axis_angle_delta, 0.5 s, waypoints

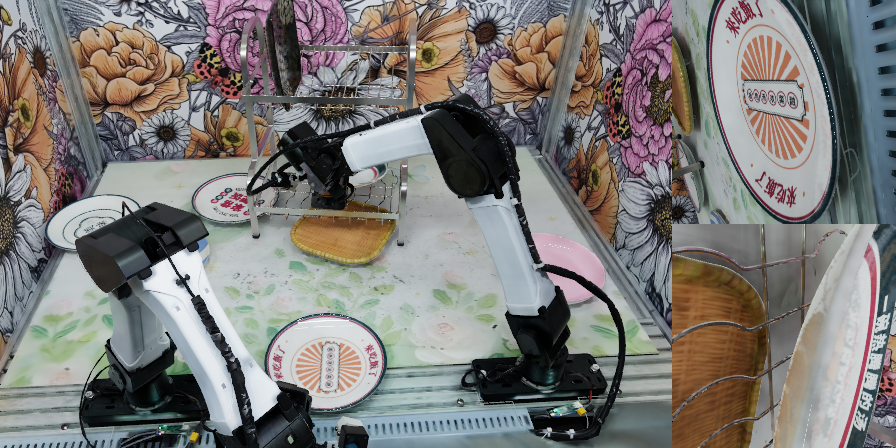R 421 -5 114, 76 -14 -63, 62 -12 78, 7. L -69 74 79, 77 -28 -57, -54 20 -82, 27. Camera -556 42 763, 79 -4 -61, -6 -100 -1

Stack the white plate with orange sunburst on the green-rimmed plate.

right position: 0.6 0.1 -1.9; rotation: 0.37 -0.66 -0.65 1.7; gripper: 0.0
left position: 1.5 -0.9 -5.1; rotation: 0.61 0.30 0.73 0.4; gripper: 2.8
